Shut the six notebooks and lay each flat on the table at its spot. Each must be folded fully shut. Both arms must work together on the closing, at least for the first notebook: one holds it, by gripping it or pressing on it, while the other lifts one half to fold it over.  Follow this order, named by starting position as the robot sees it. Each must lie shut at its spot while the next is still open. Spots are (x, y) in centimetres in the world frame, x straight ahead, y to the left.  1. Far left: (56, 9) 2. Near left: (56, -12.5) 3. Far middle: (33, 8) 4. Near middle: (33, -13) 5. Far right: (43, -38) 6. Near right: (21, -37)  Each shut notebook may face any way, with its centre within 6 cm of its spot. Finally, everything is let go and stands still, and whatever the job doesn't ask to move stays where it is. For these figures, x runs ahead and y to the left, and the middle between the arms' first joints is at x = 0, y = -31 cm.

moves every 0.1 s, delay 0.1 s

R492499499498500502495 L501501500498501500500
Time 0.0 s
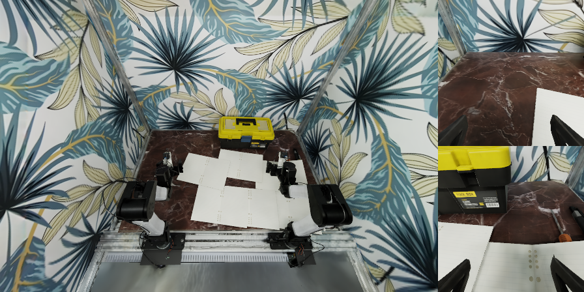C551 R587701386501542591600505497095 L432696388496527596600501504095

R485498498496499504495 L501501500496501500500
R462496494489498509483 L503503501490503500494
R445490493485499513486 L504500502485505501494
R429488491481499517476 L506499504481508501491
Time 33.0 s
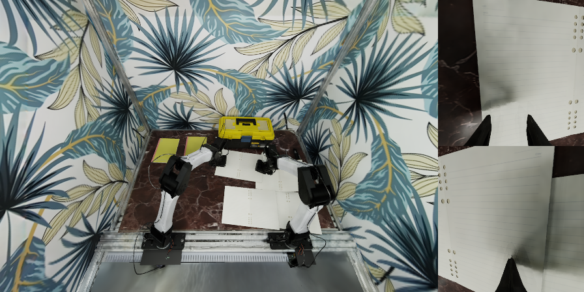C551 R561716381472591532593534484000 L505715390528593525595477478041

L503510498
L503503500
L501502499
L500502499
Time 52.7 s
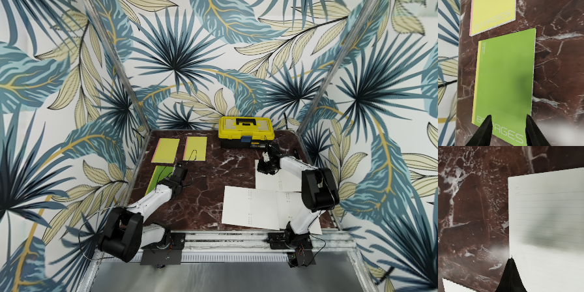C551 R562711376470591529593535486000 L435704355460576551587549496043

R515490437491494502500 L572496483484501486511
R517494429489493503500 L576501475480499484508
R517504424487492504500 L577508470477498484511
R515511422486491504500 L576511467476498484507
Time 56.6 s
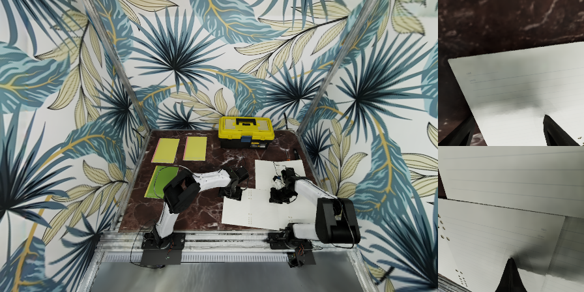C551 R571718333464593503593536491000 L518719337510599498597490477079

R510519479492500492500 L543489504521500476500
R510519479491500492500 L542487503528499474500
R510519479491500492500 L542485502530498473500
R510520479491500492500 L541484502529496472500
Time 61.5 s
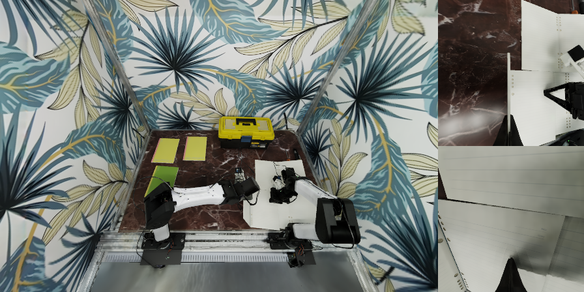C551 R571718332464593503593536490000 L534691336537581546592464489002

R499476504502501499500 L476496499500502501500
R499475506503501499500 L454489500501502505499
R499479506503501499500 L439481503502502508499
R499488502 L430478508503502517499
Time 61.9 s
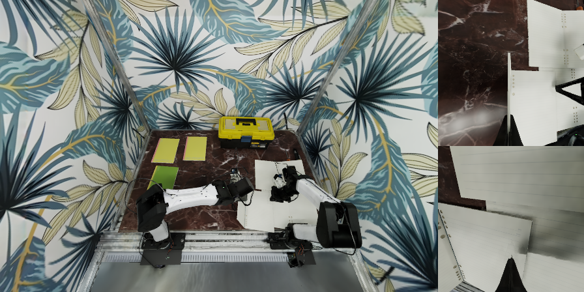C551 R571713333464593504593537491000 L523688336536582546593467486002

R499493501 L427479509504502525499
R499493503 L428490513504501536499
R499493505 L428495519505500543499
R499493506503500499500 L429499530506497545499
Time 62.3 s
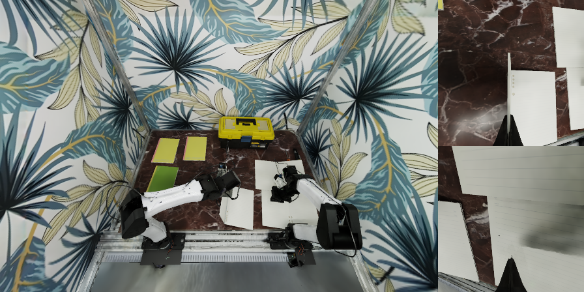C551 R571712332464593502593536490000 L504683340516586548598491484002

R499493506503500499500 L428505538506496546499
R500494506503500499500 L426507545504494539499
R501497504 L427504548504494531499
L432501551503495520499
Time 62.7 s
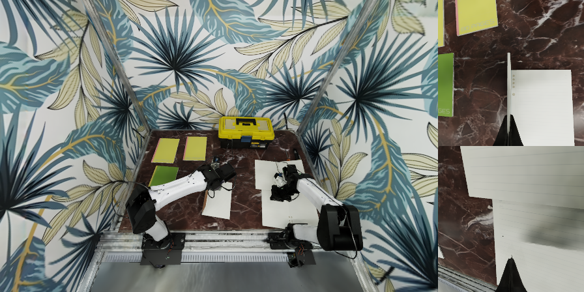C551 R571711333464593504593537491000 L484685353482584551596526491002

L437506550502496514499
L447511546501497509499
L457512544502498506499
L475513537502499508499
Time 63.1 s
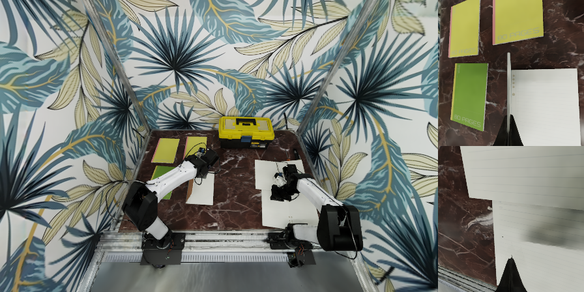C551 R571711333464593504593536490000 L464687368470581550593536498002

L488516531501500511499
L505520520500500518514
L515516514501500521507
L521516508502499518517
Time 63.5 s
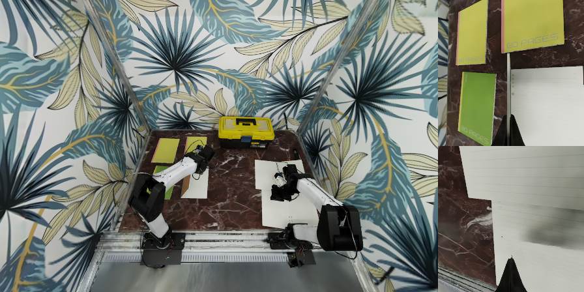C551 R571711333465593504593536490000 L464694375460577550588548496011

L518517503502497513511
L513521501503495509521
L514526501503495506513
L515532501503496504513
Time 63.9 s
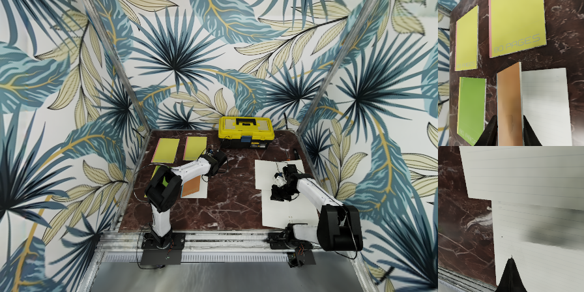C551 R571711333465593504593536490000 L471701375454573550583556495033

L517535502503496503506
L517528504503496502500
L518523504504496501500
L517504505504496499500
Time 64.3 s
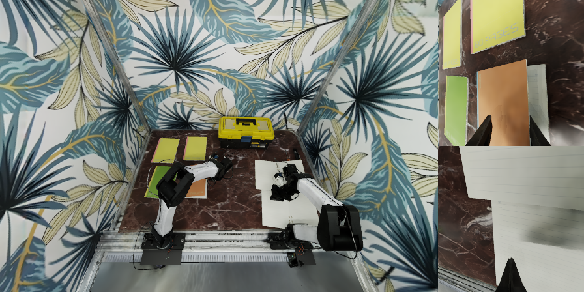C551 R571711333465593504593536490000 L477711375453573550582557494039

L516490504504496497500
L510478503503496495500
L503474499501497494500
L497482495499497496500
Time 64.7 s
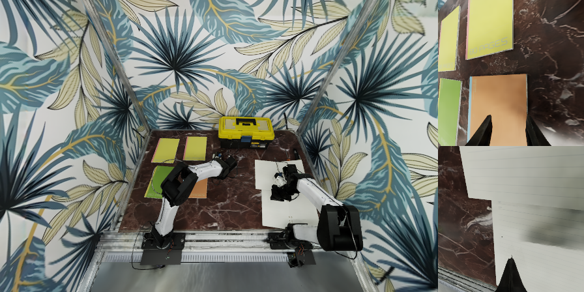C551 R571711333465593504593536490000 L483708377456573552585553498039

L497485496499497497500
L497492497
L497496497
L497497497
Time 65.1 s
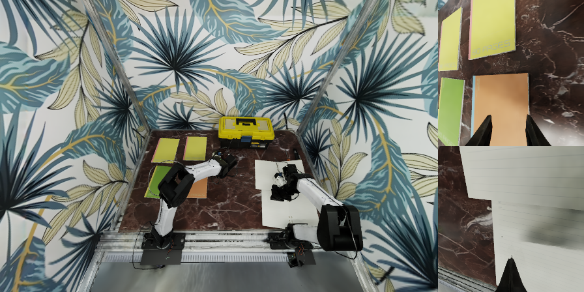C551 R571711333465593504593536490000 L483705376458574552586551498039

L498497498
L498497499
L499497499
hold
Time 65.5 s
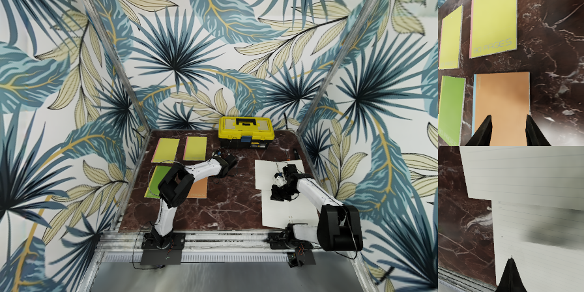C551 R571711333465593504593536490000 L483705376457575551586550499039

hold
hold
hold
hold
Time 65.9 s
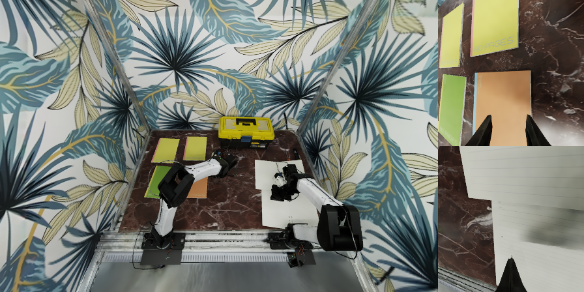C551 R571711333465593504593536490000 L482705375457575550586551499039

R505495502502501500514 L508499500500501497500
R510490505503501500507 L516498500499501494500
R526476514508503499514 L539497498497502485493
R541465521512504499508 L558496496495503478493
R555461527516504498525 L578501492493504472489
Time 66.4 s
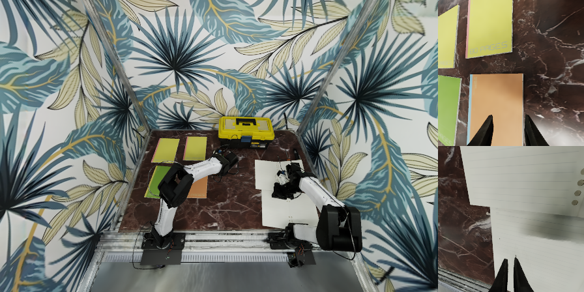C551 R578705339466593513593535487015 L491701377467580551592539499033

R560463528517502498519 L587510489490505469493
R562475529518501498529 L589521487487505469489
R563485532519500499520 L590526487487504468493
R562498534520500499529 L593527489488504466490
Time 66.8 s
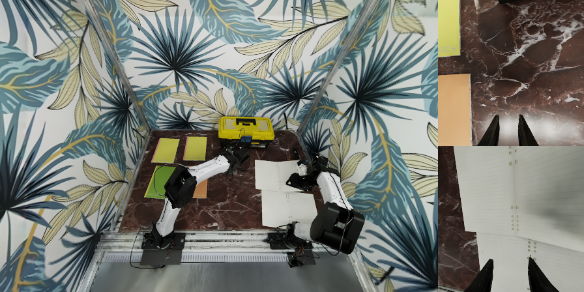C551 R601695349473591532593534483052 L516700374496589545599508492019

R563504540523500498519 L597525490489504463493
R553505538522499498519 L599526492490504462491
R543504534520498497510 L601526493491504461495
R525499525516497497505 L595527495492504464500
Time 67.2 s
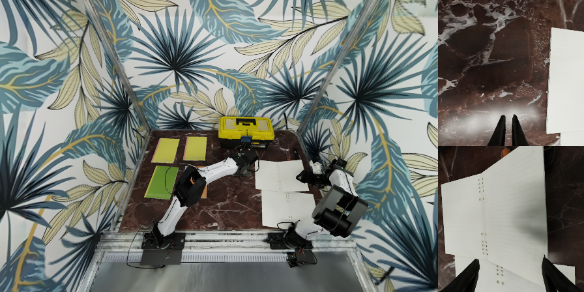C551 R619699357475585547592535484079 L542707371528589536596473491006

R512495516512497498500 L588526495493505466500
R505494510508497499500 L566523497495504474494
R502496505505498500500 L547519498497503481494
R502497503504499501500 L530513499499502488500
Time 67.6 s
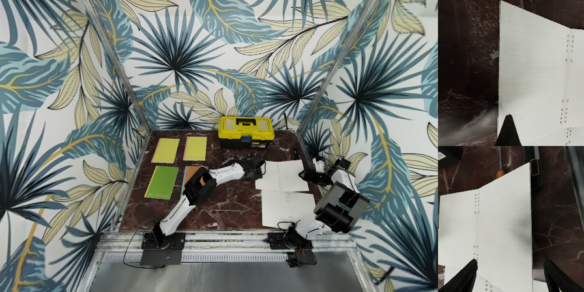C551 R622699361477582552593534488079 L561715369549582528587451493000

R502497503504499501500 L520510500501502492500
R501498502503499501500 L515508500501502495500
L513509499501502496500
L511511498501502497500
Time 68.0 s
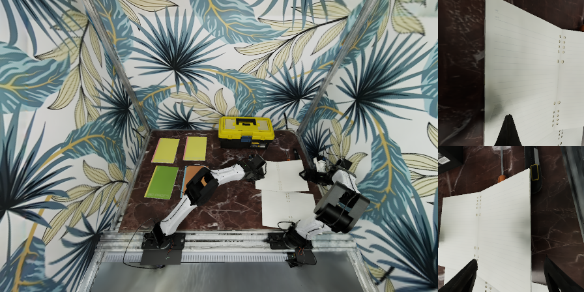C551 R623698362476580555593535490079 L563715370553580528584447493000

L511511498501502497500
L510512498501502498500
L509512498501502498500
L507511498
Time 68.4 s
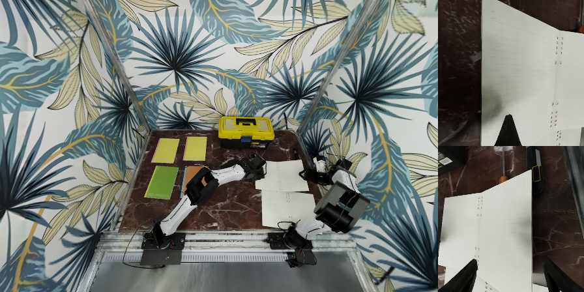C551 R622698362475580555593535491079 L565716370554579529584446493000

L505507499
L502503500
hold
hold
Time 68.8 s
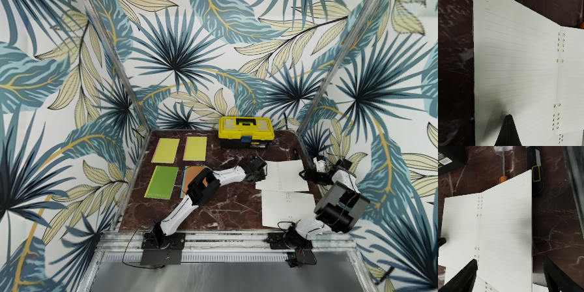C551 R622698362475580555593535491079 L566717370555578529583444492000

L498502499
L498503499
L498503499
L498503499
L498503499
L498503499
L498502499
L498501499
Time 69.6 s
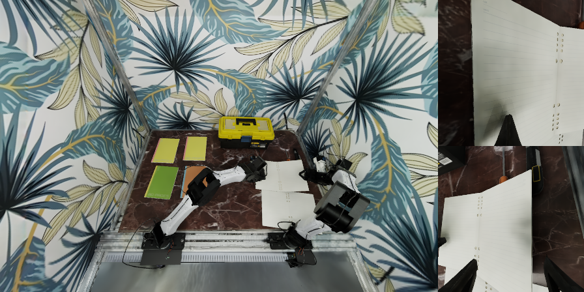C551 R622698362475580555593535491079 L566717370555578529583445491000

L499501500
hold
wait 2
R498506500500501503500 L494511495497501504500
R495511501500501506500 L489522491495501507500
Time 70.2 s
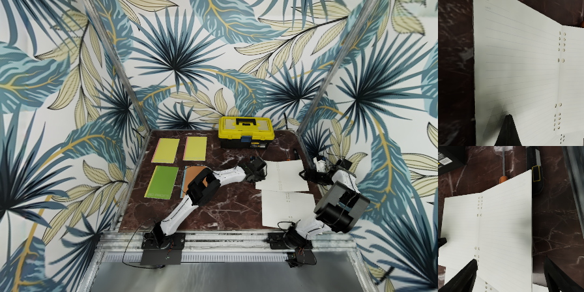C551 R623698362475580555593535491079 L566718369555579528583445491000

R490518502501502511500 L478543482491501513500
R484522502502502515500 L467564473487501519500
R480514502502502513500 L462574469485501522500
R478504503502501509500 L457583465483501524500
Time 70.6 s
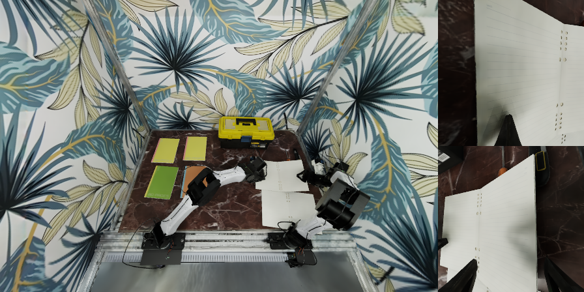C551 R620704361469578554589543489079 L566718369555579528583445491000

R479489505503500505491 L457582465483501524500
R479480505503499502491 L457582465483501524500
R479469505503499501480 L457582465483501524500
R477464504502500502485 L457581466483501524500
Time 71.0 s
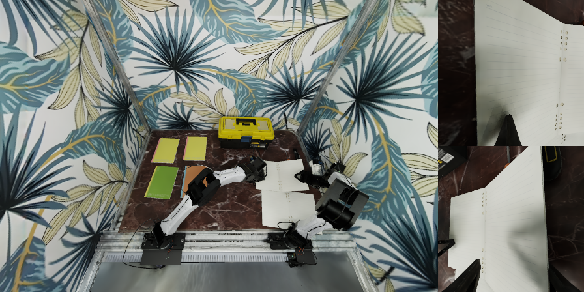C551 R616702362467576555588547488065 L566718369555579528583445491000

R475464504502500502473 L457582465483501524500
R475464504502500502480 L457582465483501524500
R473472504501500496472 L457581465483501524500
R472479504499501491482 L457581465483501524500
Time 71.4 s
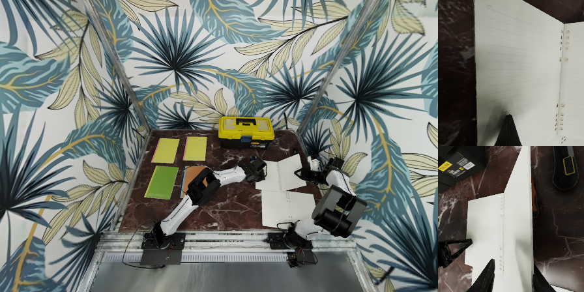C551 R610694363466575556587548490034 L566718369555579528583445491000

R478487502499501489486 L457581465483501524500
R488494500498503491494 L457582465483501524500
R498500498498504494500 L457582465483501524500
R501502499499504496500 L457582465483501524500
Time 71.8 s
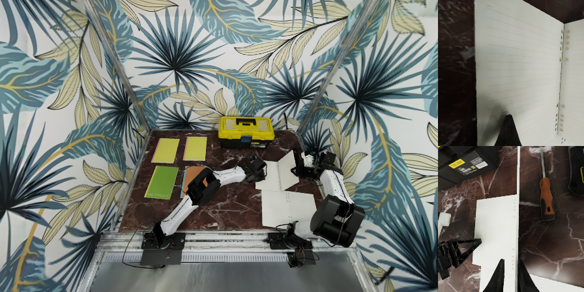C551 R603690365471578555591540490016 L566718369555579528583445491000

R500500499500502497500 L457582465483501524500
R499499500501501497500 L457582465483501524500
R498497500501500497500 L457582465483501524500
R498497500 L457582465483501524500
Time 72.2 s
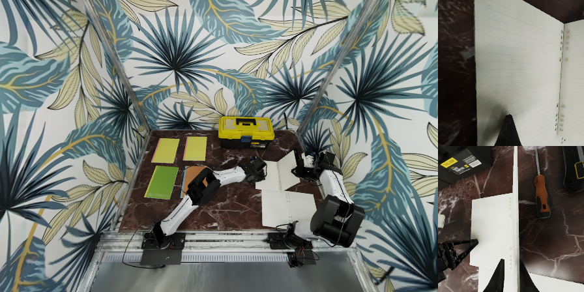C551 R603691364473579554591539488016 L566718369555579528583445491000

R498497500 L457582465483501524500
L457581465483501524500
L457581465483501524500
L457582465483501524500
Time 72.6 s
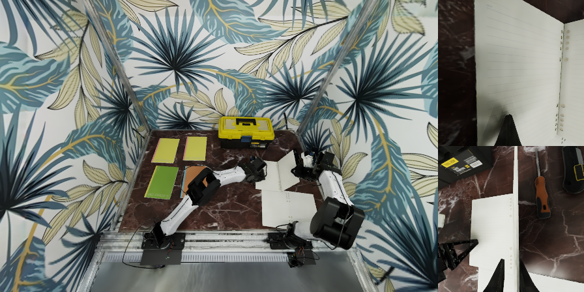C551 R603690364475580555592538488016 L566718369555579528583445491000

L457582465483501524500
L457581465483501524500
R500500500501500500483 L462573469485501522500
R500500500501500500483 L466565473486501519500
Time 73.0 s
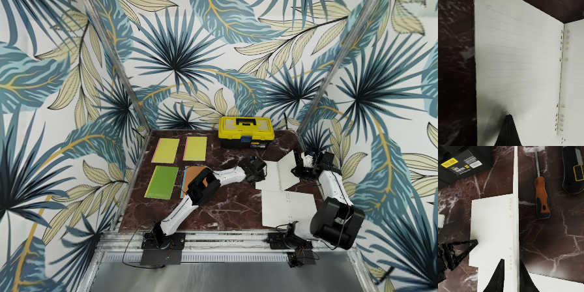C551 R603690364475579555592537488010 L566718369555579528583445491000

R500500500500500501495 L478542482491501513500
R495498501500499503500 L490519491496500506500
R491497502500499504500 L495502496498500503500
R486495503500499503500 L500484501500500499500
R468488507500498501498 L484476496499500502500
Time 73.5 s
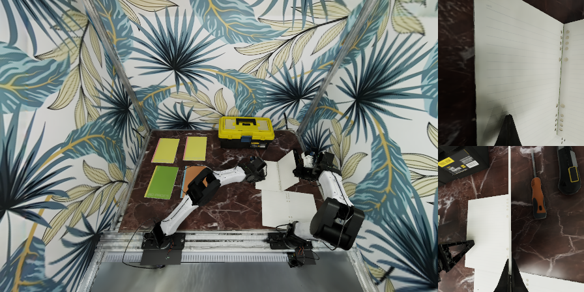C551 R603690364477580555593535488002 L566718369555579528583445491000

R453480511499497498498 L469468493499500503500
R443476514499498488498 L443464487498499506500
R444474518499501478498 L426460485498499507500
R450479520500504466498 L415461487499498507500
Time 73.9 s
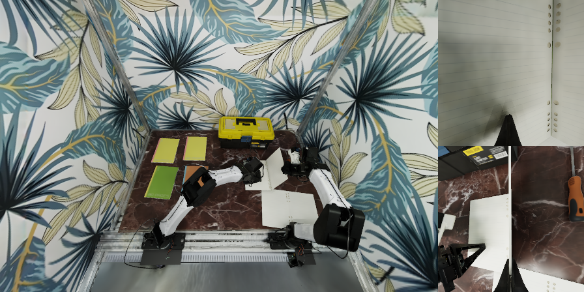C551 R580686368474583550595530500002 L552714363548584524587452493000

R458486521501508458498 L412463489499498507500
R464498523501510453498 L412470486499499507500
R467505523501511451498 L412477483499500508500
R470508523504511457498 L411483480498501509500
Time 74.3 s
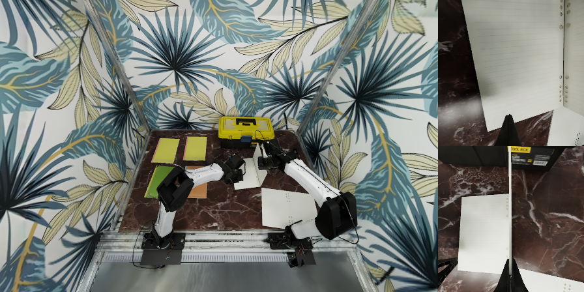C551 R555685373502588547600494507002 L522707359540589523592460497000

R471506524506509464498 L411485479498501509500
R475505521508508474498 L411488479498501509500
R476507519506506481498 L410490477498501510500
R480510513505505479498 L410492476497502510500
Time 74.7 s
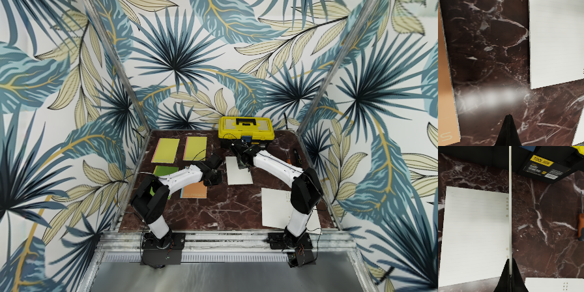C551 R539689379524583550595470504002 L493704354530593522595469500000

R480512509503504476498 L410494475496503511500
R483516505502503474514 L416496475496503510500
R487518501501503473509 L422497474496504510500
R493522498500503478522 L446497477496505507500
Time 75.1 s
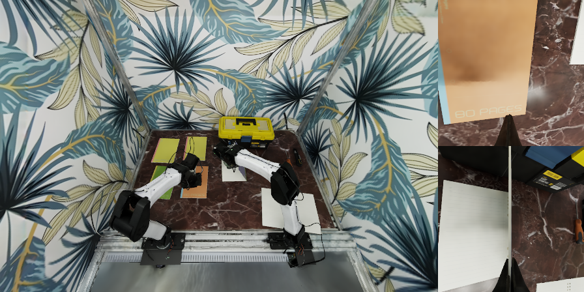C551 R527695382537578551590456503012 L465703350520596520598479504000

R496520500502503483514 L466497482497506505500
R496523502503502487519 L485497487498505503500
R492526504504502489512 L494498489499504501500
R490529505504501490510 L496497492
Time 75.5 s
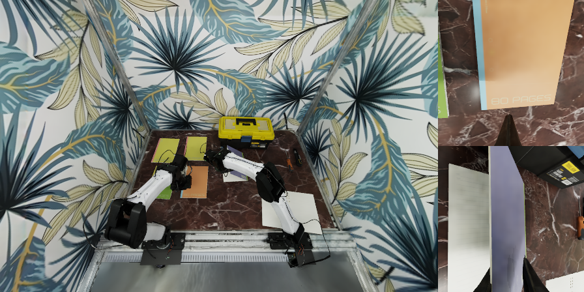C551 R522703381543576549586449503035 L457703346516597516599484500000

R491530505504501491500 L497496494
R491520505505500492500 L497495495
R488510508505500493500 L498495496
R489491508506500496500 L498496496
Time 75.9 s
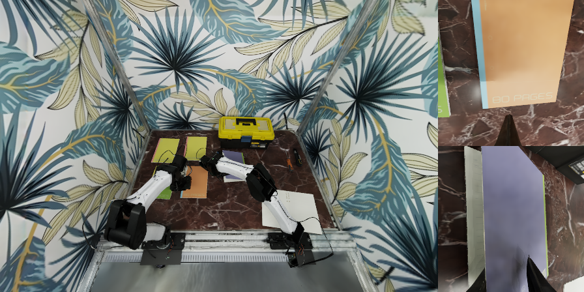C551 R517712380545576548585448503039 L456703346516597517599484499000

R493478506505500498500 L499498497
R504474503503501498500
R508474503502501498500
R510479502502500498500
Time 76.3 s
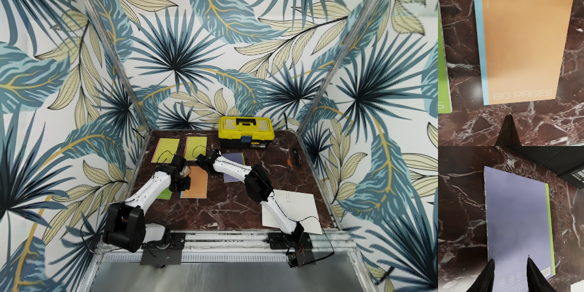C551 R512709381541576550587451501039 L456702345517597516599483499000

R509481503502500497500
R509482504503500497500
R510486504503500496500
R510487504502500496500
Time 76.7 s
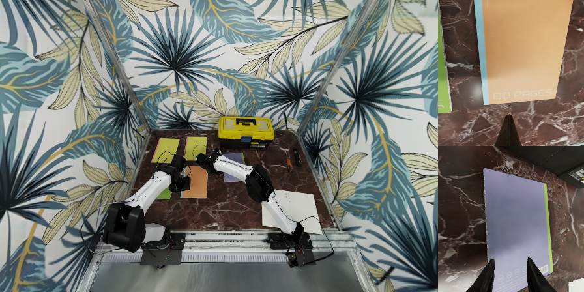C551 R512708381540577550588453501039 L456702345517597516599483499000

R510487504502500496500
R509488504502500496500
R507490503503500496500
R505493504503500497500
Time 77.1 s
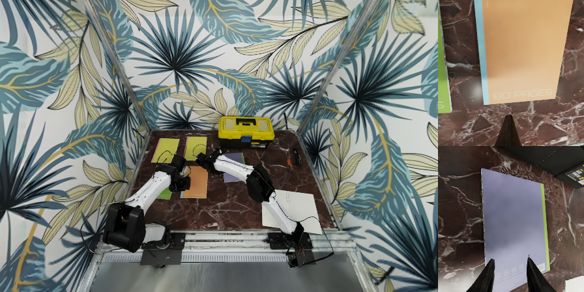C551 R513706381542576550587451501039 L456702345517597516599483499000

R503495504502500498500
R502497503
R501498503
R500499502
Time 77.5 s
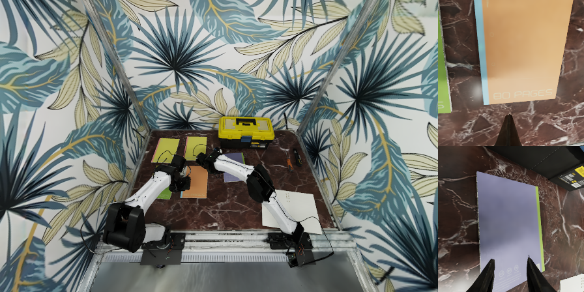C551 R514704381543574551586449501039 L456702345517597516599483499000

hold
hold
R499502500
R499502499
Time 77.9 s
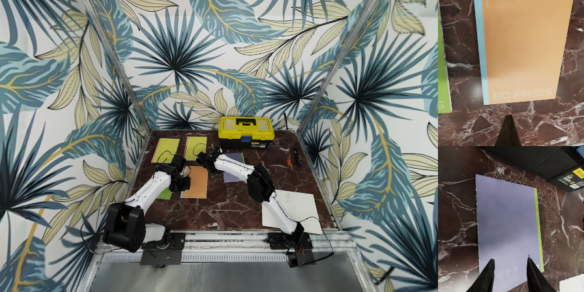C551 R514704382543574551586450500039 L456702345517597516599483499000

R500502499
R500502499
R500502499
R500502499
hold
R499502499
hold
R500502500
R507501496499500501500 L508500500
R514501493497501502500 L516499500500500499500
R533499483493502506506 L538498499500501497500
R547495478491504511506 L557496499500502496500
R560494471488505515509 L574496501501501494500
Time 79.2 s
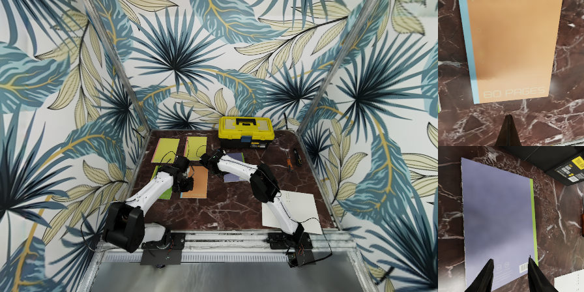C551 R525704376545577545586449502044 L465703342519597514598481496000

R562495470487505519506 L581494505502499493500
R560502468486505520508 L585496506502497492500
R559508466484503520505 L586497507502496492500
R557513465484502519508 L586500507502495492500
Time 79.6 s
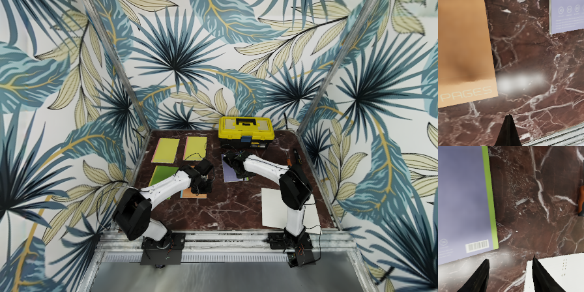C551 R551701365536588531593463498053 L492702340526596511596475490000

R557514464483501519506 L587502507502496491500
R557515464483501519509 L587504506502496491500
R557516465483500520506 L588506506502497491500
R557517464483499520508 L589507505503498491500
